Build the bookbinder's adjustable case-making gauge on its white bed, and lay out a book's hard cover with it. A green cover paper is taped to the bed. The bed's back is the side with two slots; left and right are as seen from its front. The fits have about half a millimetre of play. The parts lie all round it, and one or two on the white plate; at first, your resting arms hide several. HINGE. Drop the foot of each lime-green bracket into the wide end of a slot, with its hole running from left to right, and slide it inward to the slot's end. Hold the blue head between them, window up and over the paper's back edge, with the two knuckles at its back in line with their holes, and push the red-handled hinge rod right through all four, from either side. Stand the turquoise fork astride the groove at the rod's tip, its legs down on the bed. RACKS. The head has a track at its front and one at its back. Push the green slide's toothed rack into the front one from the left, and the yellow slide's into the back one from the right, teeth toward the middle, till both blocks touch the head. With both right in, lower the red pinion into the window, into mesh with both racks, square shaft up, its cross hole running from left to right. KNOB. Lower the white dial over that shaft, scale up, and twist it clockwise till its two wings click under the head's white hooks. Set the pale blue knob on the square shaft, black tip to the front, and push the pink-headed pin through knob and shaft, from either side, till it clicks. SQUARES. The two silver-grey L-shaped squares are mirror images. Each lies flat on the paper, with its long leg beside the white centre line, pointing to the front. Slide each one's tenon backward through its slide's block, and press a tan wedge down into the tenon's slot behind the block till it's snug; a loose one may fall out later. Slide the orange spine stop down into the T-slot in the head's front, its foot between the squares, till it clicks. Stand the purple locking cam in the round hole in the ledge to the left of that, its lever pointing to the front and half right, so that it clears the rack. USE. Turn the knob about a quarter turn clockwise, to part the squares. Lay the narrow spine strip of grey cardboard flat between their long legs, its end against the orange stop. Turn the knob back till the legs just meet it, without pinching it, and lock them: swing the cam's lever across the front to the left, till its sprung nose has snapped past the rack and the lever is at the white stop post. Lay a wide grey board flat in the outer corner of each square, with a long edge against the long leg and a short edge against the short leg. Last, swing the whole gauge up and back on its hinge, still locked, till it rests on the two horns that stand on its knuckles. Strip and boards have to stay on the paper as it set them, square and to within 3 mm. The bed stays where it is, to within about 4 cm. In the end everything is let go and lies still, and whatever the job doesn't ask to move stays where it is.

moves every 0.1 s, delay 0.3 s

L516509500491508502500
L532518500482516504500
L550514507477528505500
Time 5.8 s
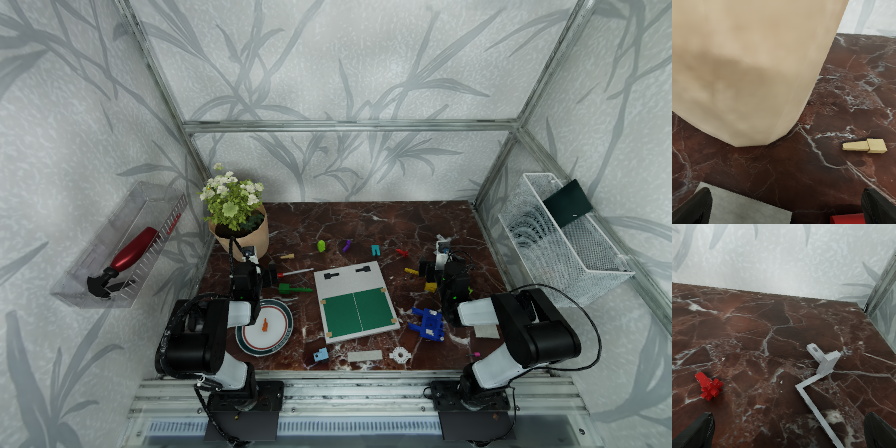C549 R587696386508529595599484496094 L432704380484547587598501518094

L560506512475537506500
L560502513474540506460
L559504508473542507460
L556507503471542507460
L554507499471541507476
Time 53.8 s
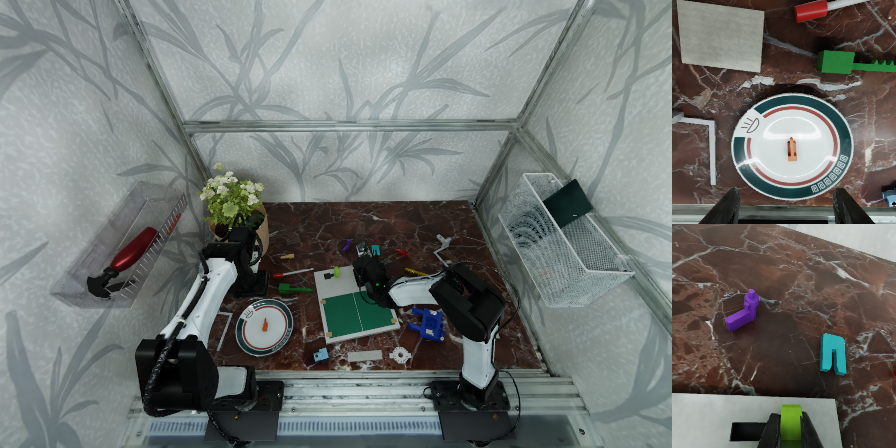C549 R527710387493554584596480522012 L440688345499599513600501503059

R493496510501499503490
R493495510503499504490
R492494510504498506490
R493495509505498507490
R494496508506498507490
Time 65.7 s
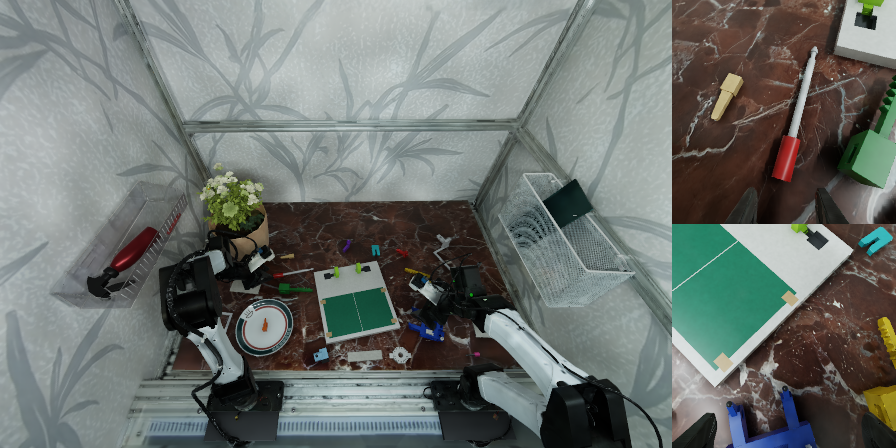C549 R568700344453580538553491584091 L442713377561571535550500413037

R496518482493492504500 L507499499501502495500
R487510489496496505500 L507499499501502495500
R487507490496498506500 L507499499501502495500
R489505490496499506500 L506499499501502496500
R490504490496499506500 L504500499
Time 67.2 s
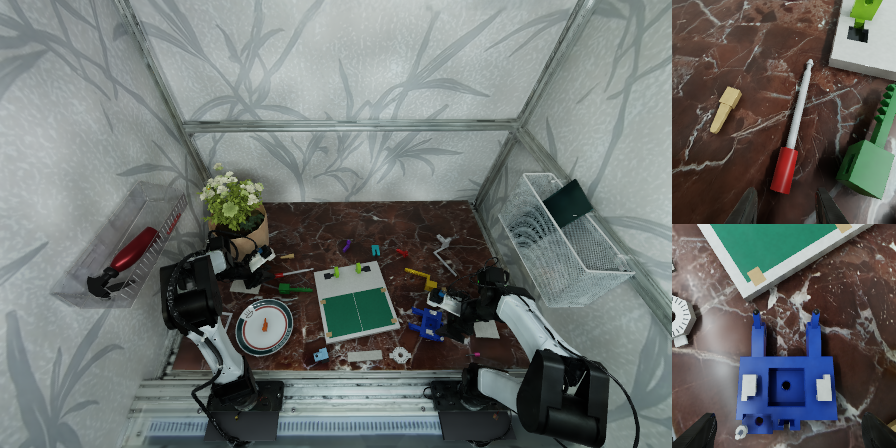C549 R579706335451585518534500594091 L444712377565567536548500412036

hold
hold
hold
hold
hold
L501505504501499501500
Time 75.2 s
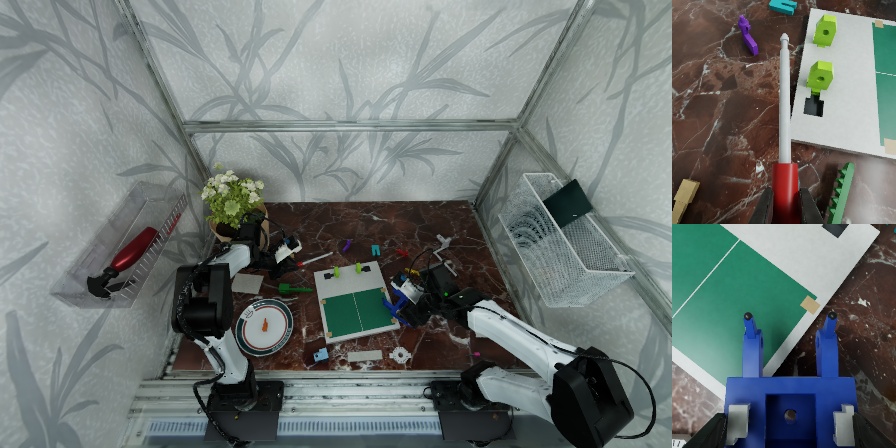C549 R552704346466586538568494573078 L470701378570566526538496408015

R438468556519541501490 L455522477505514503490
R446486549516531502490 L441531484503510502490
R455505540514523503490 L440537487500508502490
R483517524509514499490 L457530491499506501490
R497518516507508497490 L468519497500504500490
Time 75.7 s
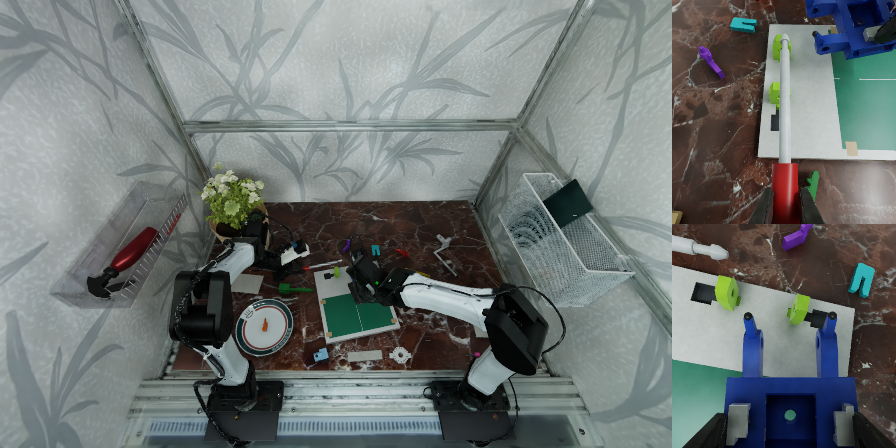C549 R522697362490581558592486536078 L470698371572567518525500403016

R502504513508505499490 L483507499502503500490
R502503513507504499490 L493502498
R502503514507504499490 L500500496
R503503514506504499490 L501500496
R503503514506504499490 L500500496
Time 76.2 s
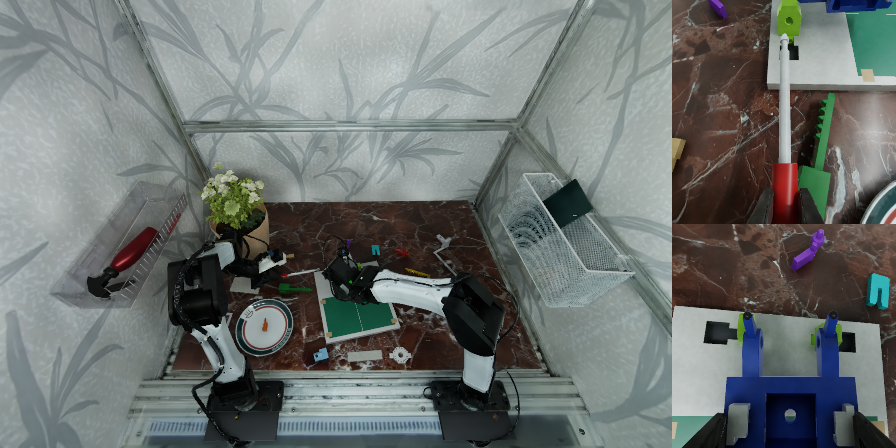C549 R514703365497579561595484526078 L454708371571568516523500403015

R503503514506504499490 L500500496
R501502512506503499490 L500500497
R501502512505503500490 L500500498
R502502512505503500490
R502502512505503500490
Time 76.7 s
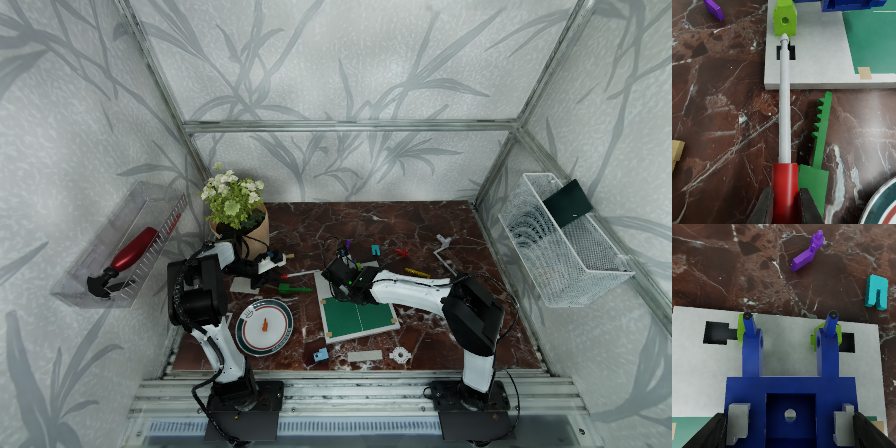C549 R513703365497578562595483526078 L454708370571568516521500402015

R502502512505503500490
R502502512505503500490
R502502512504503501490
R502502513504503501490
R502502512504503501490
R502502512504503501490
R503502509502502500490
R505501505501501499490
R504498501500500499490
R503495497499499499490
R504495504501501500490
R504494510503503501490
R504496513503504501490
R504497516504505501490
R503499516504505501490
R503500515503504501490
R503501514503504501490
R503502514503504501490
R503502514503504501490
R503502514503504501490
R503502514503504501490
R503502514503504501490
R503502514503504501490
R503502514503504501490
R503502514503504501490
R503502514503504501490
R503502514503504501490
R503502514503504501490
R503502514503504501490
R503502514503504501490
R503502514503504501490
R504500511502504500490
R506498508501503500490
R505495503500502499490
R504493497499501499490
R504489494499500499490
R503485492
R505484497501500500490
R506483503502502500490
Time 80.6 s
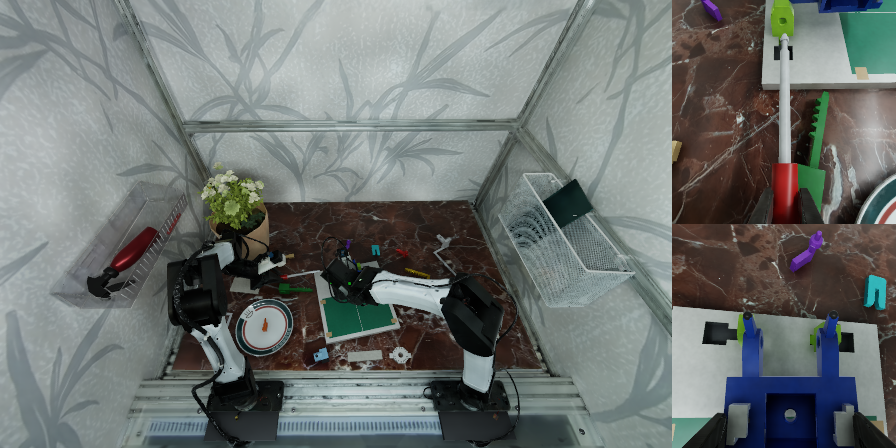C549 R513703365498578562595483525078 L454708370572568515521500402015

R504482507503502502490
R504482509504503502490
R503482510504503502490
R504482512505504502490
R502483513505503502490
R500485513505502502490
R499486514504502502490
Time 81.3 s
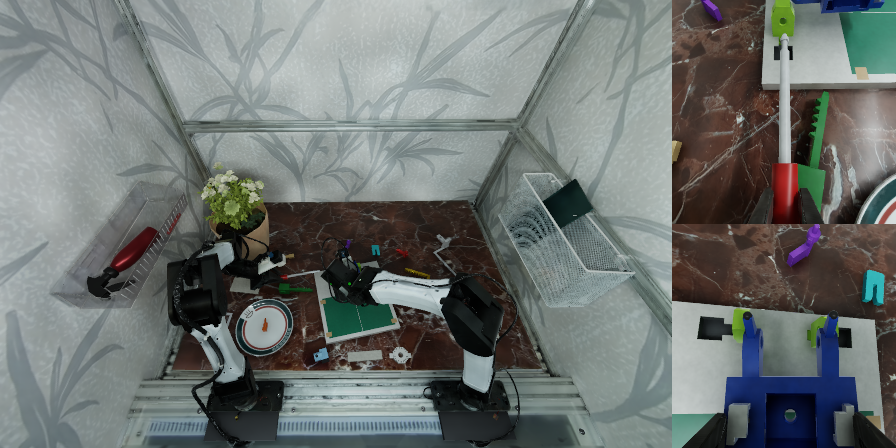C549 R515703365499579562595482524078 L454708370572568515521500402015

R499488514504502502490
R499489513504502501490
R499490511504501501490
R498488510504501501490
R499487510504501501490
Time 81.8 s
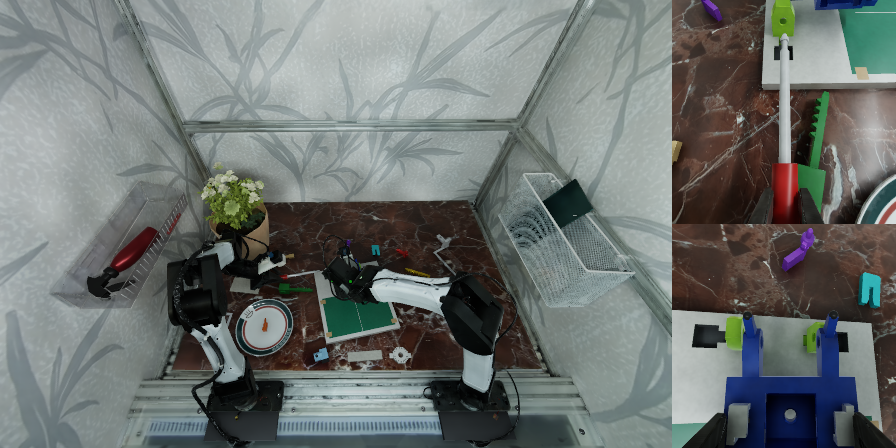C549 R515703367500578562596482523078 L454708370572568515521500402015

R499487509504501501490
R499487509503501501490
R499487509503501500490
R500487509503501500490
R501489507503501500490
R503494503
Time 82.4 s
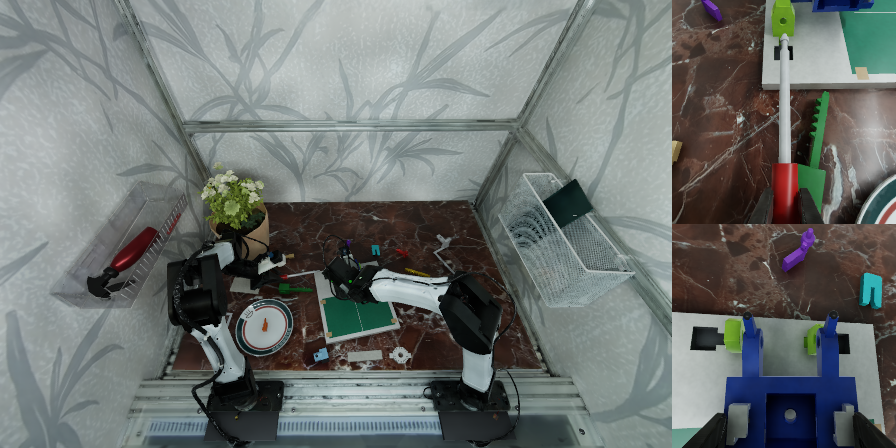C549 R515703367499578562596483522078 L454708370572568515521500402015

R503496501
R502497500
R501497500
R501497500
R500497500
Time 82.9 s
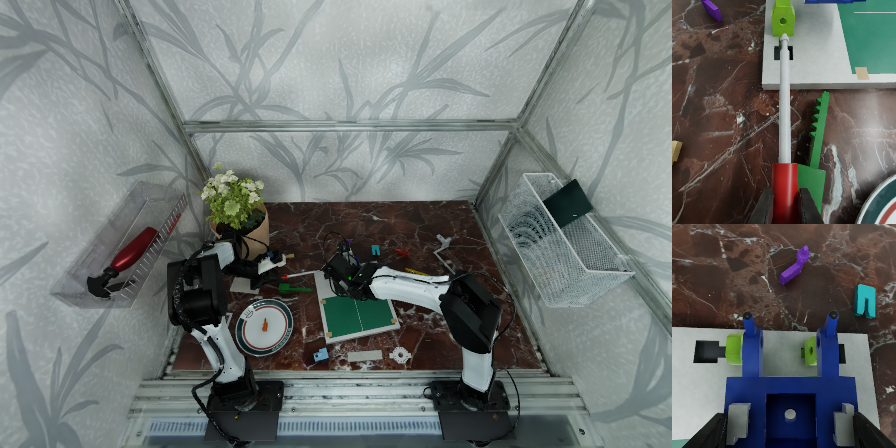C549 R514701369500577564596483521078 L454708370572568515521500402015

R500497500
R500497500
R499497500
R499497500
R499497500
R499497500
R499497500
R499499500
R498500500
R497502500
R497503499501499501490
R497505498
R497507498
R496508497
R496509495499500499490
R494510494
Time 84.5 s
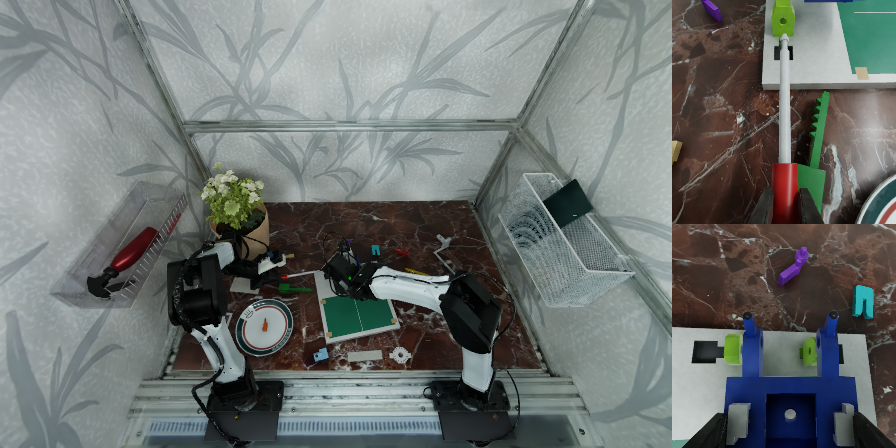C549 R514701369500576564596482521078 L454708370572568515521500402015

R491510494
R491510495499500499490
R493513496
R496517496498500499490
R496518496
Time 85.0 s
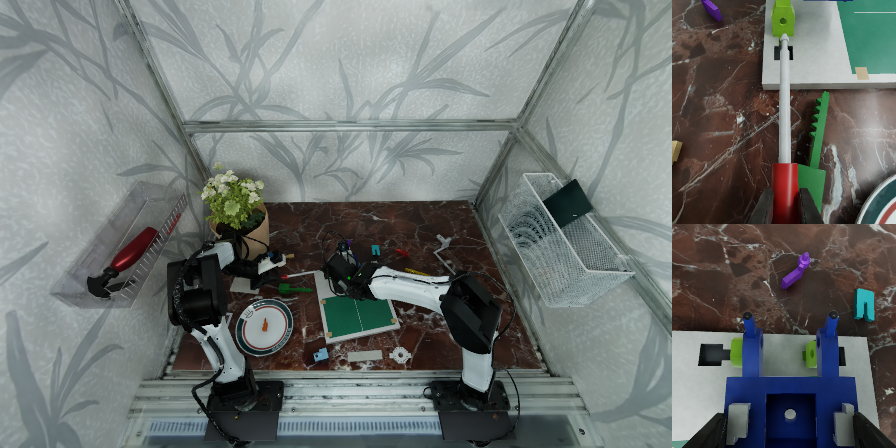C549 R513699369499575566596484521078 L454708370572568515521500402015

R496519496
R496521496498500500490
R496522497
R497524497
R497526496497499501490
R497528496497499501490
R498528495496499504490
R497525495495499507490
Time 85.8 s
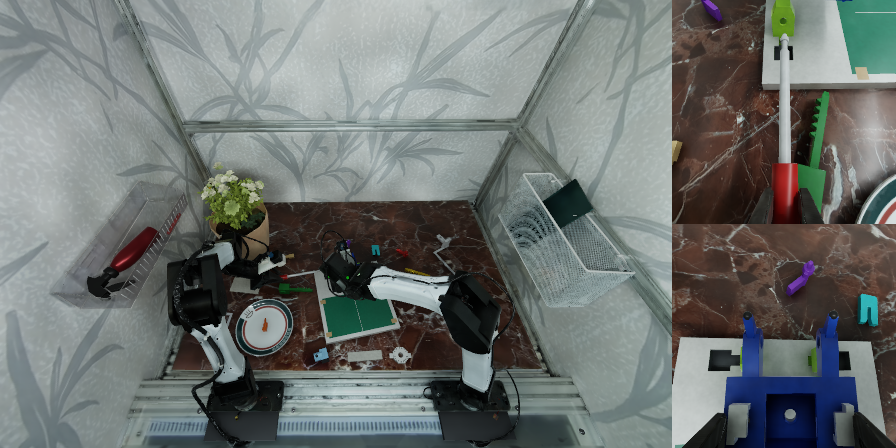C549 R512699370497575566597485521078 L454708370572568515521500402015

R497523495494498509490
R498518497494499511490
R499515497494499512490
R501514495494499511490
R503514493495499508490
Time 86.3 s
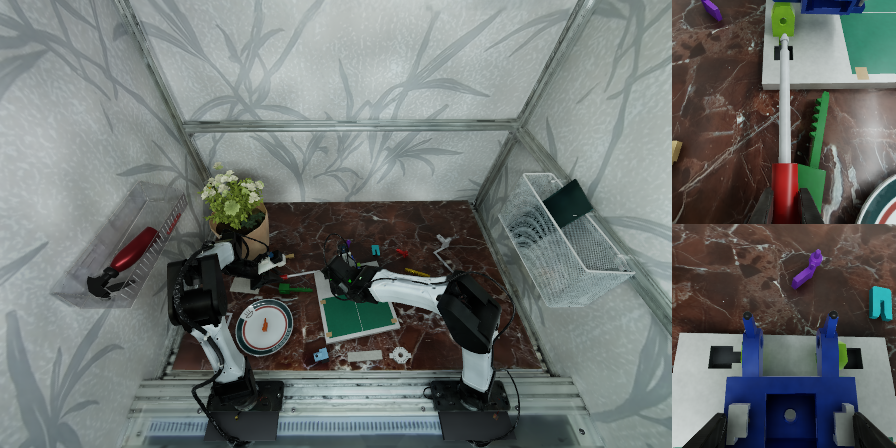C549 R511703370493575566597491521078 L454708370572568515521500402015

R505514493495499505490
R503514493495499503490
R502514493495499502490
R501514493496499502490
R501513493496499502490
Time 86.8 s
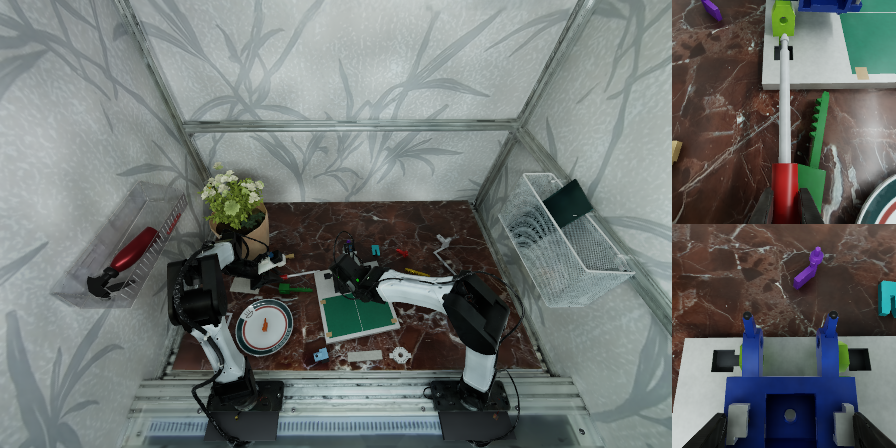C549 R513704370487575564598499521078 L454708370572568515521500402015

R502513493496499501490
R502513492496499501490
R502513493496499501490
R502512493496499500490
R502511493496499498490
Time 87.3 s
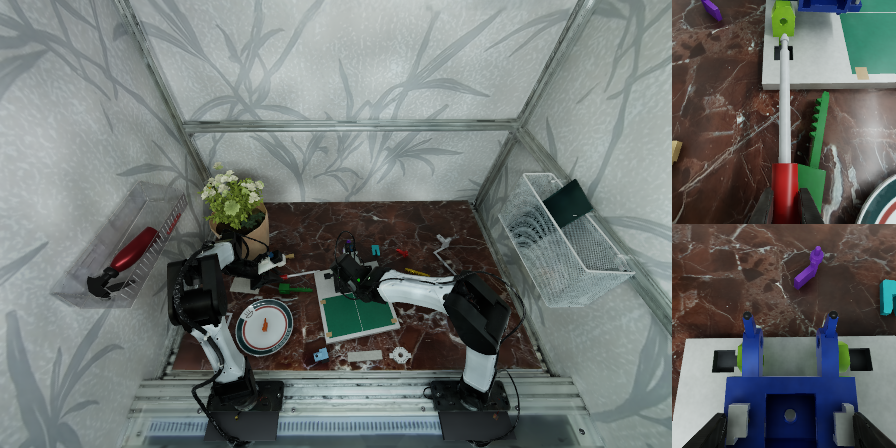C549 R513704370486575564598501521078 L454708370572568515521500402015

R502511494496499497490
R502510494496498497490
R502510494496498497490
R502510494496498497490
R502510494496498497490
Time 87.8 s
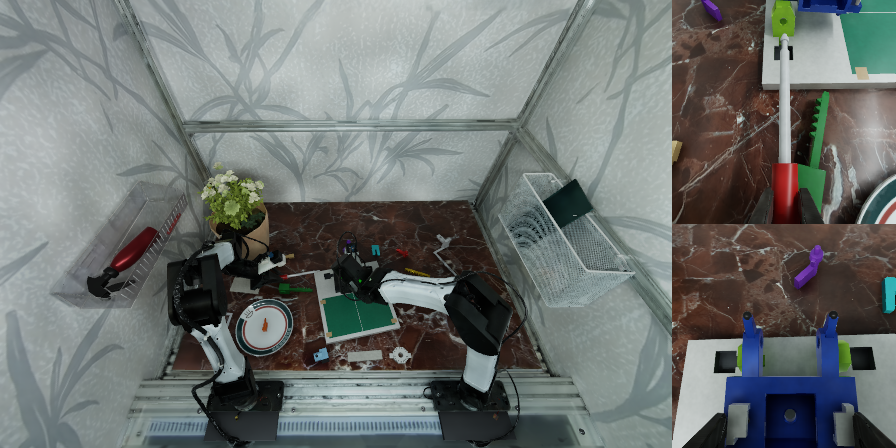C549 R513704370484575565598503520078 L454708370572568515521500402015

R502509495497499498490
R502509495497499498490
R502509495497499498490
R502509496497499498490
R502509496497499498490
R502508495497499498490
R502509495497499498490
R502509496497499498490
R502508496497499498490
R502508496497499498490
R502506496497499498490
R503504496498499498490
R503500498499500498490
R503495499500501499490
R505493500
R507490500501501497490
R509490497500501492490
R511490495500500486490
R512489496501500483490
R511488498503499482490
R506481507507501485490
R502472516512503489490
R496471522514504495490
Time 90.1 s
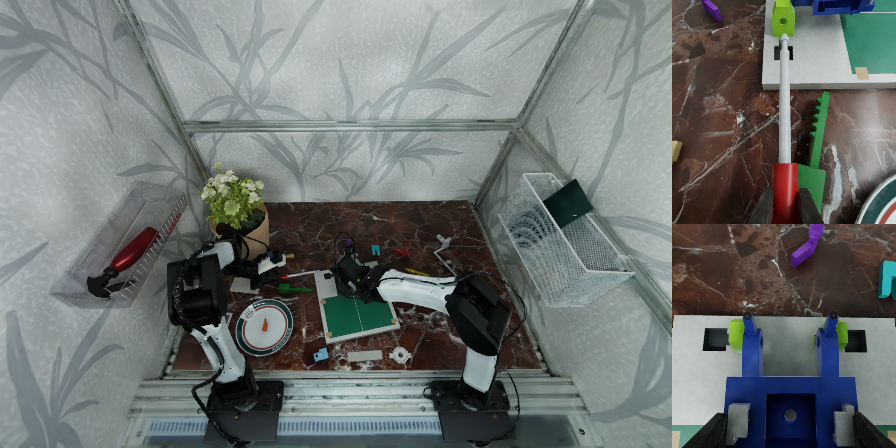C549 R515707365492582556597492525078 L454708370572568515521500402015

R493474523516505500490
R493478524516505502490
R493480523516505503490
R494480523515505503490
R495481522515505503490
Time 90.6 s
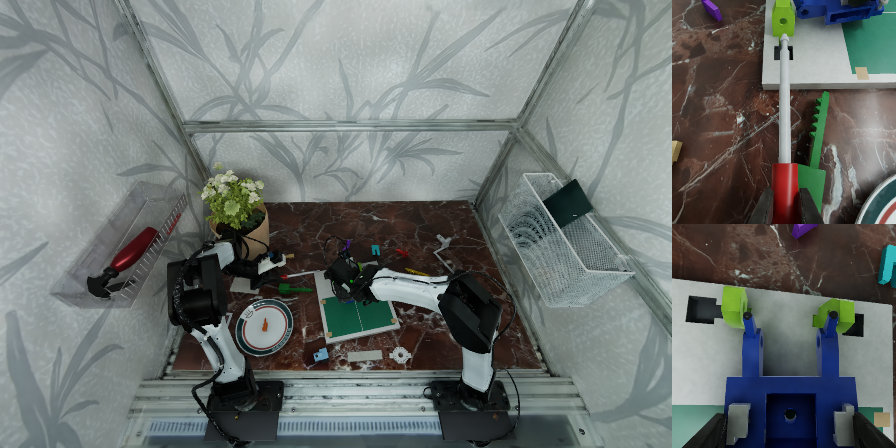C549 R516708363499585553595484528078 L454708370572568515521500402015

R495480522515505503490
R495479522515505503490
R495478521515505503490
R495477521515505503490
R495477522515505503490
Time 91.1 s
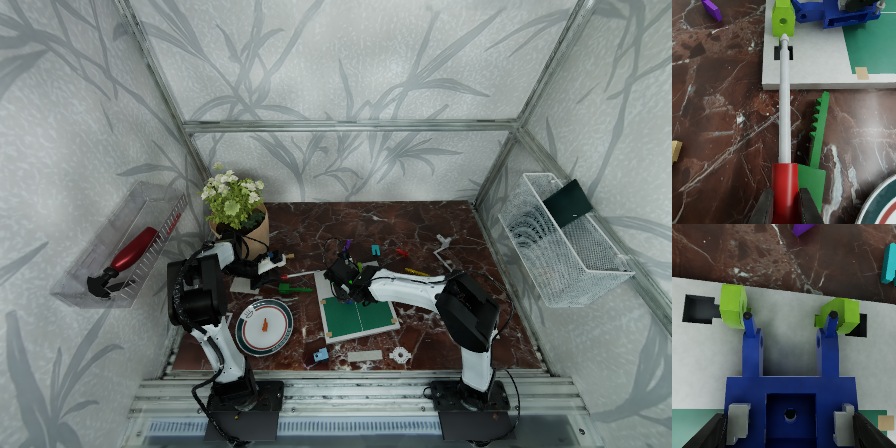C549 R516709364499584554595483528078 L454708370572568515521500402015

R495477521515505503490
R496478520514505503490
R497480518513504502490
R498483515510504502490
R499486511507503501490
R500489507505502501490
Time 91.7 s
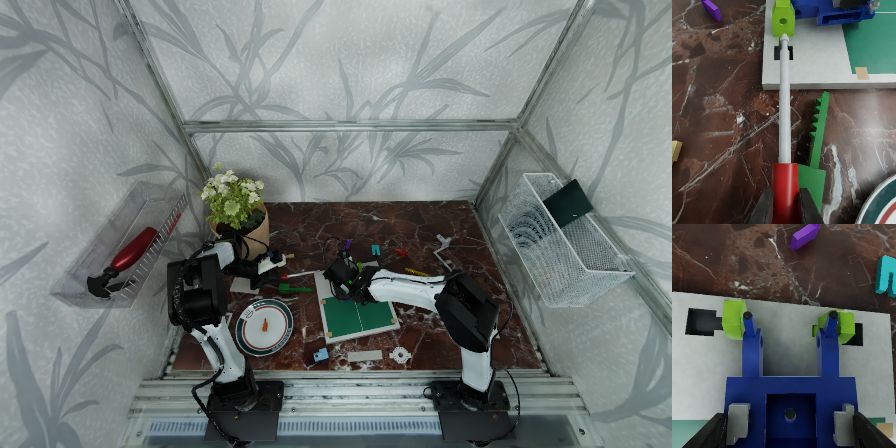C549 R515707366499581559595483525078 L454708370572568515521500402015

R501491505503502500490
R501493503
R501495502
R501498499
R500501497
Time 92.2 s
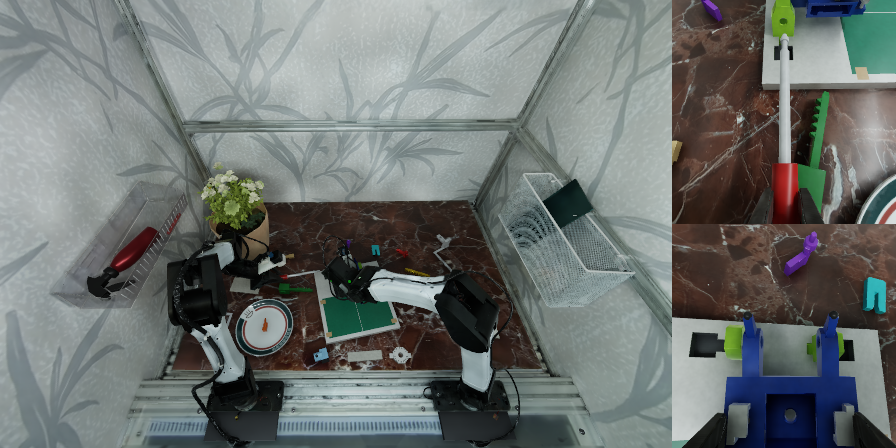C549 R514704369500576565596482521078 L454708370572568515521500402015

R499501496
R498501497
R497500497
R497500498
R497500498
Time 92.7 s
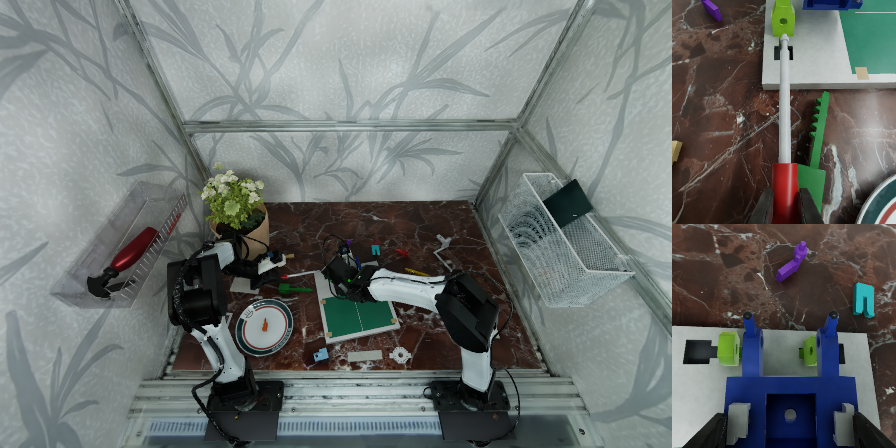C549 R515704369502576565596480520078 L454708370572568515521500402015

R498499499
R498499500
R499498500
R499498500
R499498500
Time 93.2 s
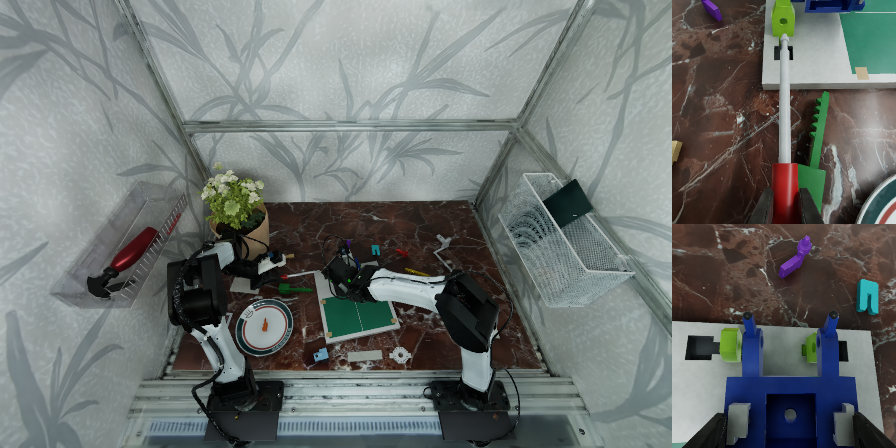C549 R515704369501577564596481521078 L454708370572568515521500402015

hold
hold
hold
hold
R498500500
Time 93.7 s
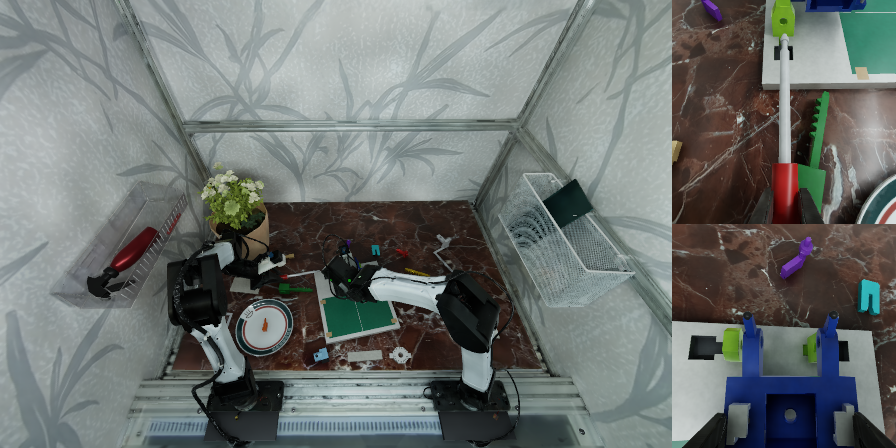C549 R515704369500577564596482522078 L454708370572568515521500402015

R497500500
R495500499
R495502498
R494504497499500500490
R495506496
R495508496
R496511497499499499490
R497513497
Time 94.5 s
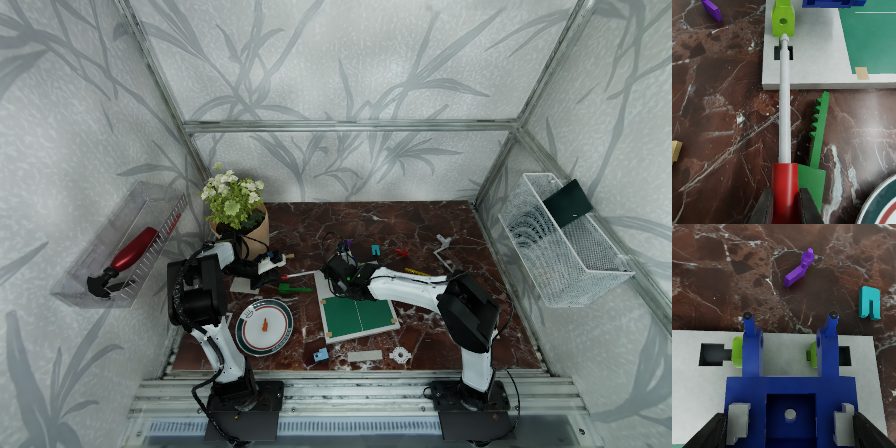C549 R513702370499576565597484521078 L454708370572568515521500402015

R498516497499499499490
R499517497
R499519497498499500490
R499522496497499500490
R500522496496499503490
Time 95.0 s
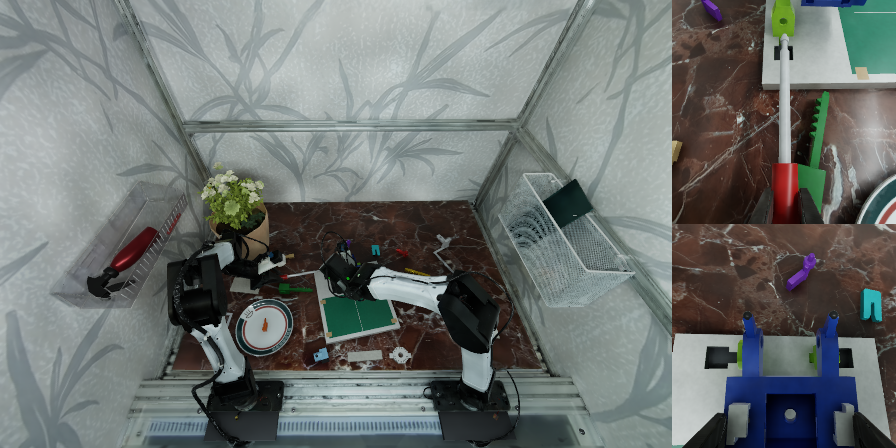C549 R512701370498575566597485520078 L454708370572568515521500402015

R500520497496499506490
R502519497496499508490
R503514499496500509490
R506514498496500508490
R506514498496500508490
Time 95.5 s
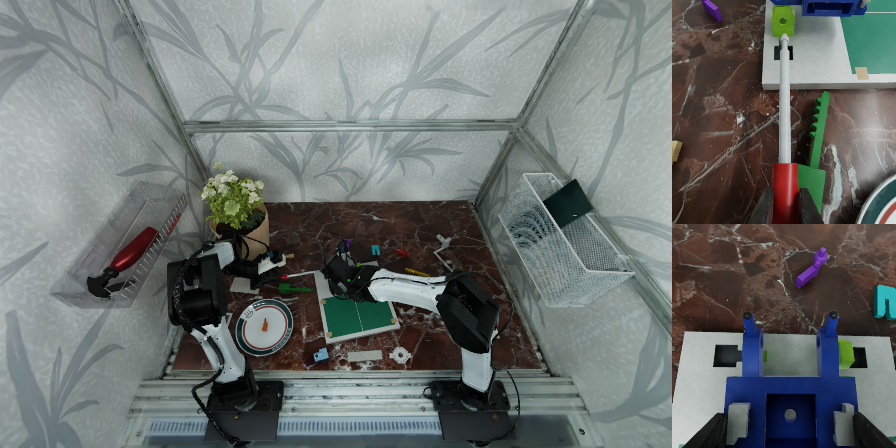C549 R510703369492576565597492522078 L454708370572568515521500402015

R507514497496500505490
R509514496496500502490
R508513496497500500490
R507513496
R506513496
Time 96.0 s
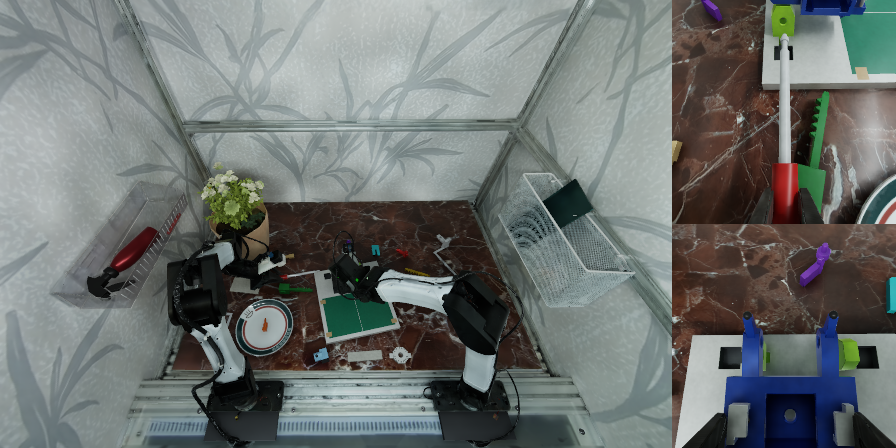C549 R512704370485576563598502522078 L454708370572568515521500402015

R506513496
R506513496
R506513496
R506512496497500498490
R506512496497500498490
